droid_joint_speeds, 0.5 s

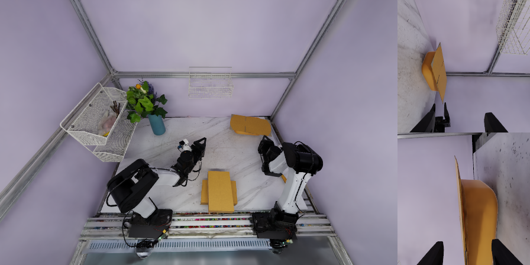R joints -7 123 35 82 0 92, 470 -362 69, 98 -14 -12, -12 2 -99, 46. L joints -42 91 28 62 -14 -89, 346 52 188, 89 -46 -3, 3 -1 100, 49. Camera -81 70 798, 63 2 -78, 4 -100 1

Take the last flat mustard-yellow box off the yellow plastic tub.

[-0.01, 0.12, 0.18, 0.01, -0.01, 0.01, 0.47, 0.00, 0.00, 0.00, 0.01, -0.01, 0.00, 0.44]
